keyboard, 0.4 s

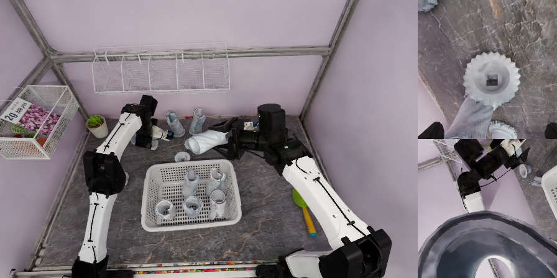R 11 518 438, -88 30 36, 14 90 -40, 58. L -282 774 656, -16 93 33, -13 31 -94, 84. Camera 876, -1 77 64, 100 1 0

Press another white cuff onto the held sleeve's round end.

R> x41 L> d3 f30 w10 i1 z5
